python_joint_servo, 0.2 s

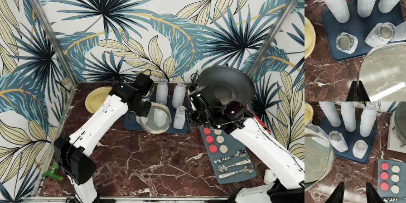R joints 40 82 92 -64 16 21, 301 -113 283, 58 16 -80, 25 -97 -1, 35. L joints -34 102 108 -72 -8 -13, 354 98 233, 39 -10 -92, -33 -94 -3, 4. Camera -97 51 884, 61 -1 -79, 0 -100 1
right.servo_j([0.705, 1.430, 1.602, -1.117, 0.273, 0.358])
right.gripper.move(0.035)
left.servo_j([-0.600, 1.781, 1.879, -1.259, -0.138, -0.219])
left.gripper.move(0.004)

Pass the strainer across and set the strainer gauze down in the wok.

right.servo_j([0.741, 1.470, 1.643, -1.161, 0.308, 0.401])
right.gripper.move(0.034)
left.servo_j([-0.654, 1.740, 1.872, -1.228, -0.150, -0.278])
left.gripper.move(0.000)
